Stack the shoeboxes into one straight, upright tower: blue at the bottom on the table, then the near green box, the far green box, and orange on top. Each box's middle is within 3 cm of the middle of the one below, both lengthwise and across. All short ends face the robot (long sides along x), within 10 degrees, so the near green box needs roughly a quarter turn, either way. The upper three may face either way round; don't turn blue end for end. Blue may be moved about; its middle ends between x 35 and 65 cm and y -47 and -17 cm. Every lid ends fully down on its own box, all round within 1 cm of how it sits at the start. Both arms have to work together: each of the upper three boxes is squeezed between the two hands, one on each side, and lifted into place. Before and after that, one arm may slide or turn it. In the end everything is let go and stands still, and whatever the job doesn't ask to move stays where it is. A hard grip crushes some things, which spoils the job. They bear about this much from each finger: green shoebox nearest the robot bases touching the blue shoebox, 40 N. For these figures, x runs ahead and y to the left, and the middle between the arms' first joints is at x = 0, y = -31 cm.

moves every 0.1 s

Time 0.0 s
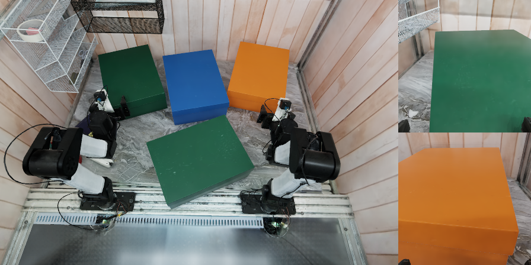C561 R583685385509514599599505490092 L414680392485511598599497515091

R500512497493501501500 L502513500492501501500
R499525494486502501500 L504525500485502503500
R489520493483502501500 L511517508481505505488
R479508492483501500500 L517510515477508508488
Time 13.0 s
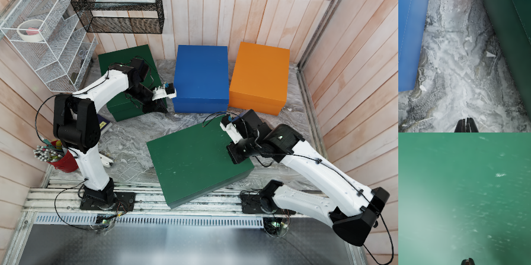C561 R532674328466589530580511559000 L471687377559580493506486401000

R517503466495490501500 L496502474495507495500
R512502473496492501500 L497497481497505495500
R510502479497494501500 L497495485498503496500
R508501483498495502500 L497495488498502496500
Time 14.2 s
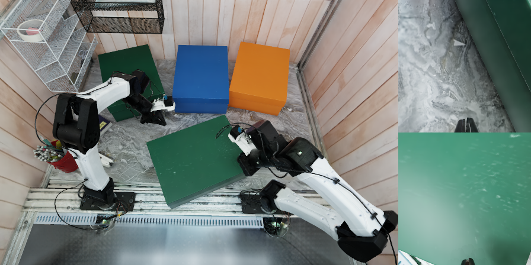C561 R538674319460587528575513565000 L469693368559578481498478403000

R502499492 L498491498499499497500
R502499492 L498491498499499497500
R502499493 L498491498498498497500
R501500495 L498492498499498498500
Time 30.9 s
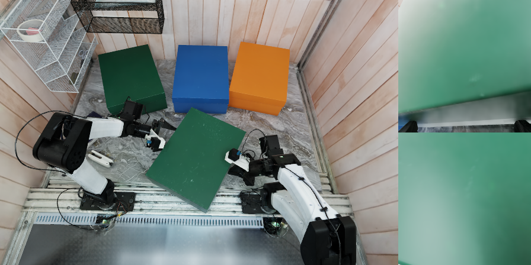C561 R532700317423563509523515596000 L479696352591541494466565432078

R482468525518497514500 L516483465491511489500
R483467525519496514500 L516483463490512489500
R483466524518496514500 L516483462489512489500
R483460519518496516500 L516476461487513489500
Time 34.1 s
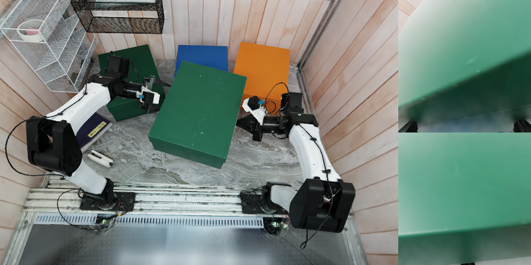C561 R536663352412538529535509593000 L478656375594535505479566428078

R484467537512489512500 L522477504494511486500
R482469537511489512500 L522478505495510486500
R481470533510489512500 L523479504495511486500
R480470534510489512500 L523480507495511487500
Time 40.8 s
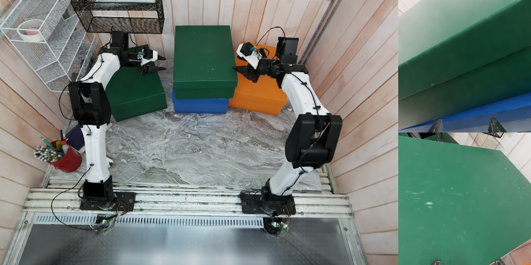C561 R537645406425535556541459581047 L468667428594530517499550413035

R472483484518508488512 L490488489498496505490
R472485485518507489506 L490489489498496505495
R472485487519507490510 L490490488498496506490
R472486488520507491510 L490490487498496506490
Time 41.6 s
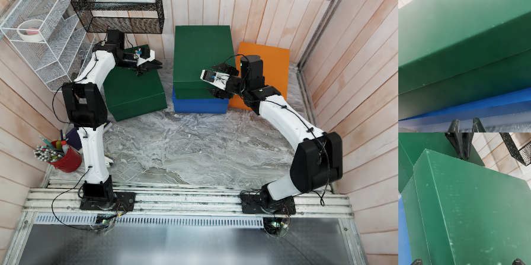C561 R512650391430537561528435571072 L465664422592536516499543410010

R472487494522508495506 L490491484496496506500
R472488495522508496506 L489491483496496506500
R472488495522508497500 L489491482496496506500
R472488497522509498500 L489490482496496506491
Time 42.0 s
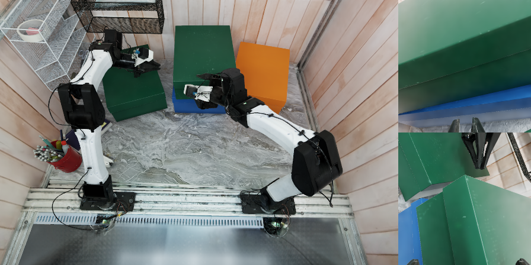C561 R500655385433535565520424562078 L464662419591539516500540408004

R471490499522509499500 L489490482496496506491
R470495500521510499500 L490490482497497506500
R470502502520510498500 L490492481496497506500
R471503502520511498500 L489492481496497506500
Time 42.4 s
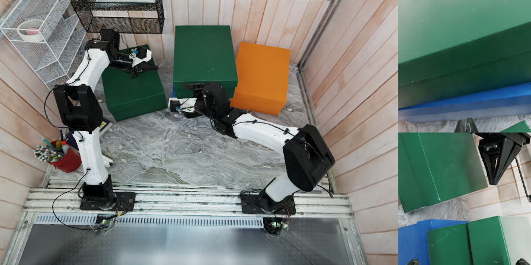C561 R487661380435531569514415551078 L462660415590541516500536407000

R471501503520511499500 L489493480496497506500
R471500504520512499500 L489492480496497506500
R472501505519512500500 L490492480496497506500
R472502505519512500500 L490492480496497506500
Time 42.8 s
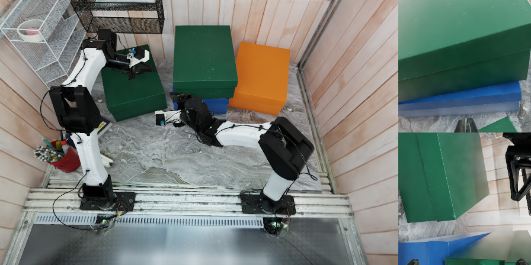C561 R476671378439528574506408539078 L460659411588544515500532405000

R483491507516511502500 L491494484496497506500
R482489509516511503500 L491495484496497506500
R478486510516511503500 L491495483496497506500
R469493509517511502500 L490493482496497506500
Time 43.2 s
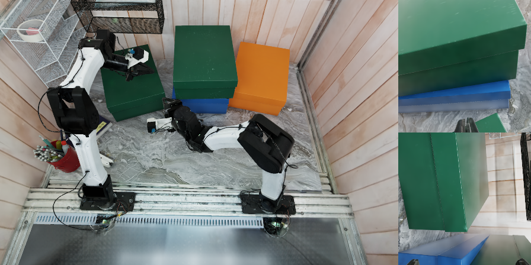C561 R468678378444524579500404530078 L459658408587547514501528404000

R476493507514510502500 L491492483498497505500
R477494509514510502500 L491492483498497505500
R477492513515510503500 L491494482497497506500
R469495514516510503500 L490494482496497506500
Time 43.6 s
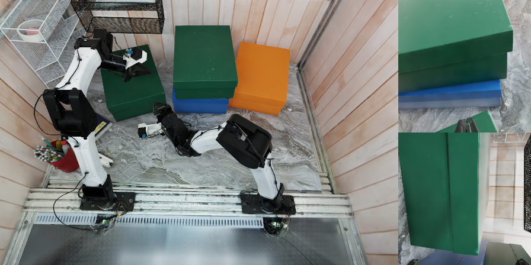C561 R460685380447521583494402520078 L458656405586549514501526403000

R475495509513509503500 L491495484496498506500
R476496511511507503500 L491495484497498505500
R475495515510507504500 L491494484497498505500
R471497519511506504500 L491491484499498505500
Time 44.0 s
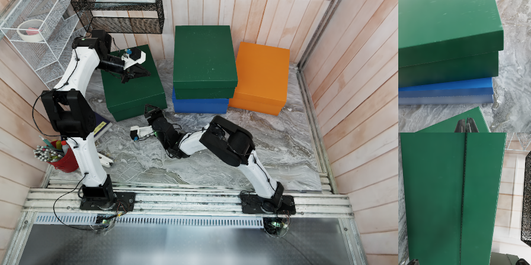C561 R450690383449516585490401513078 L457656402585551513502522402000

R476499515509506504500 L492491485499498505500
R482496517507505504500 L493492487500498505500
R486488519505505506500 L494495489500498504500
R487483522505505507500 L494497491500498504500
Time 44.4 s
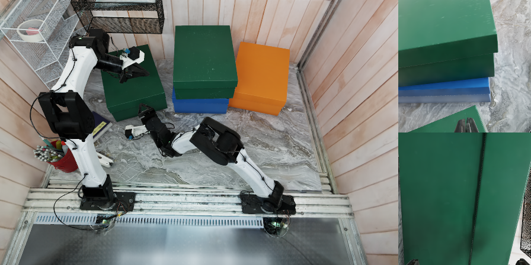C561 R444694387450513585489401509078 L456654401585551513502522402000

R492485517503505506500 L494497491500498504500
R496491516502504504500 L494497493500499504500
R499494516502505503500 L494497493500499504500
R499493516502504503500 L495497494500499503500
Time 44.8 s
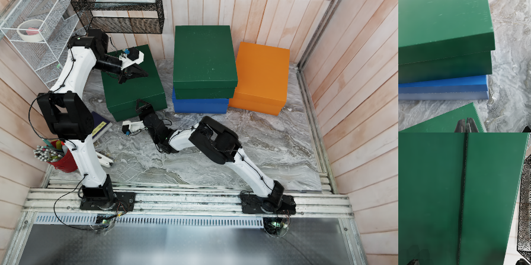C561 R442692391451511586490401507078 L455654400584553514503522402000

R498492515502504504500 L497497496
R499491512502504504500 L499499497
R498490512502504505500 L500502499
R499490511502504505500 L500503500
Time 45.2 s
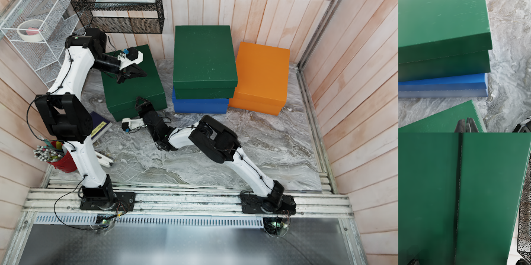C561 R441691394451510586491401507078 L454653399583554515503522403000

R499490511502504505500 L500502500
R500491509502504504500
R501492509502504504500
R502492508502504504500
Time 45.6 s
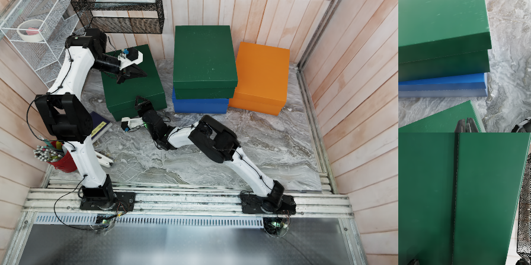C561 R440691395451510586491401507078 L454653399583554515503522403000

R502492508502504504500
R502492508502504505500
R502492508502504505500
R502492507501504504500
R502492504501503504500
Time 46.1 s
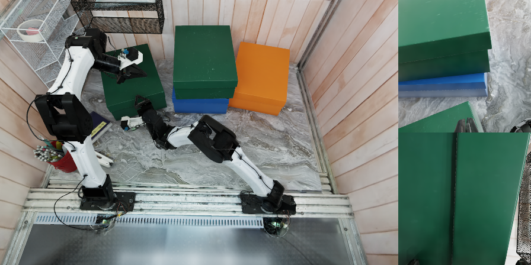C561 R440691396451509587492401506078 L454653399583554515503522403000

R503493503501503504500
R503494502501503503500
R502495502501502503500
R501496501
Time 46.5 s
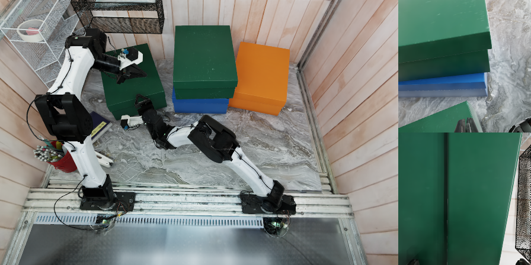C561 R441690396453508588494400506078 L454653399583554515503522403000

R500497500
R500497500
hold
hold
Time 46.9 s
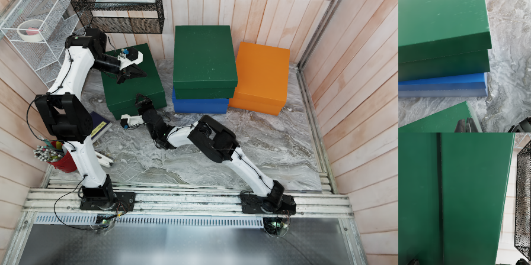C561 R441689397454507588495400505078 L454653399583554515503522403000

hold
R499500499500499500493
R499499499500499500493
R499500499500499500486
R499500499500499500486
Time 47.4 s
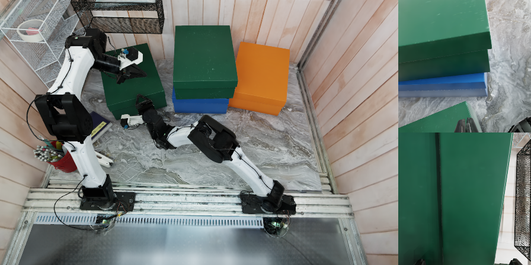C561 R441689397454507588495400505064 L454653399583554515503522403000

R499500499500499500486
R499501499499499499486
R499501499499500499486
R500501500499500499486
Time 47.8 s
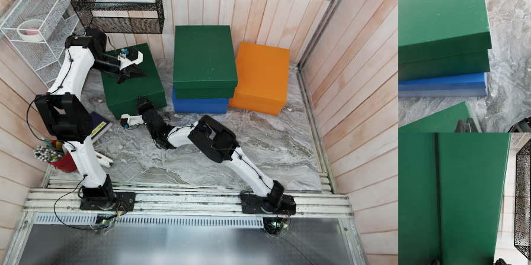C561 R441689397454506588496400505043 L454653399583554515503522403000

R500501499499500499486
R500502499499500499486
R500503499499500498486
R500503499499500498493
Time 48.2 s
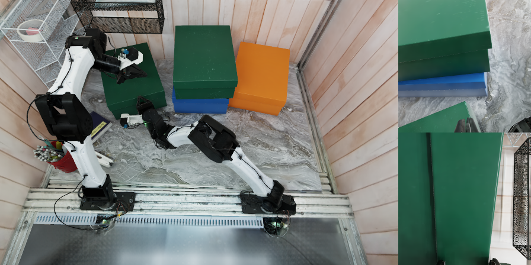C561 R441688397454506588496400504036 L454653399583554514503522402000

R500504499499500498486
R500504499499500498493
R500504499499500498493
R502502498500501499493
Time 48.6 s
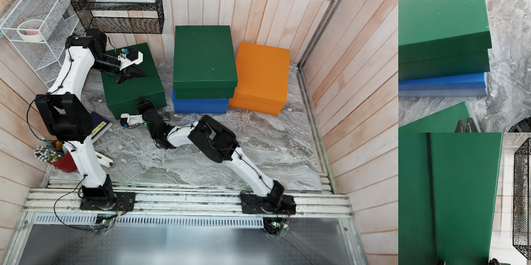C561 R441688397454506588496400504036 L454653399583554514503522402000

R504500497500502500490
R510499485500503501490
R516498474501505502490
R521498463501506502490
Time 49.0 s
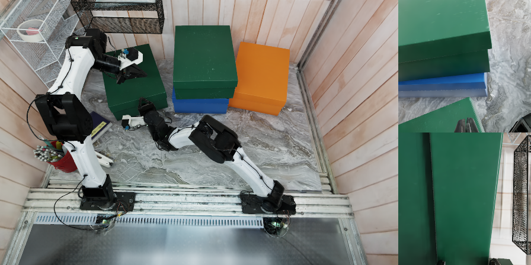C561 R444688393455506589497400505036 L454653399583554514503522402000

R520499456501507501490
R517499456501505501490
R516499455500504501490
R516500454501503501490
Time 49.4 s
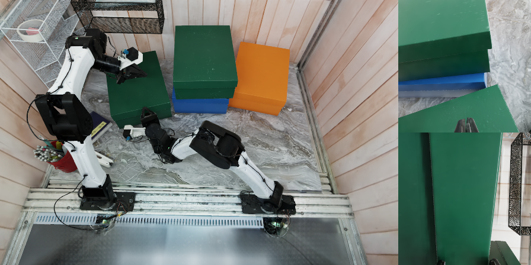C561 R449688381459506591497400505036 L454653399583554514503522402000

R516500454501503501490
R515500453501503500490
R515500452
R516501453
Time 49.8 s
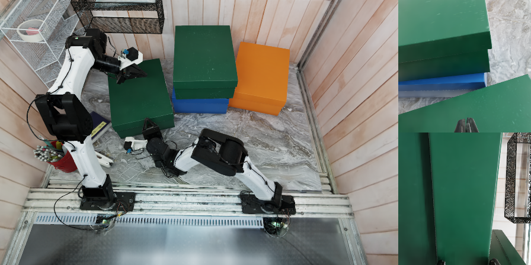C561 R452688367462505592497400505036 L454653399583554514503522402000

R516501452500502500490
R516501452
R516501453
R517502453
